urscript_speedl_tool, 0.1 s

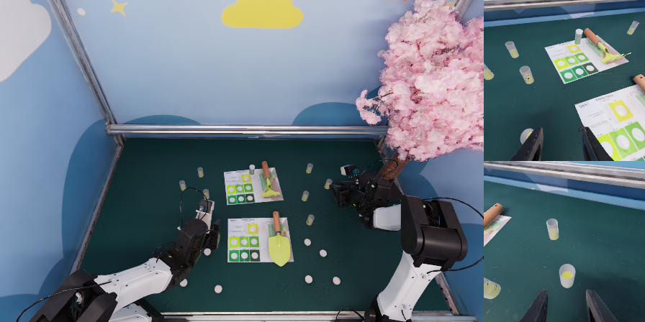R 362 833 590, -33 45 83, 93 2 36, 38. L -85 799 423, 27 48 83, 96 -4 -29, 40. Camera 895, 1 76 65, 100 -1 0

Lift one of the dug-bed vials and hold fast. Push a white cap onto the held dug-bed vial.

speedl(in_tool([0.005, 0.002, -0.004, 0.00, 0.00, 0.00]), a=5) # right
rq_move(152) # right
speedl(in_tool([0.017, 0.279, 0.000, -0.89, 0.09, 0.48]), a=5) # left
rq_move(153) # left
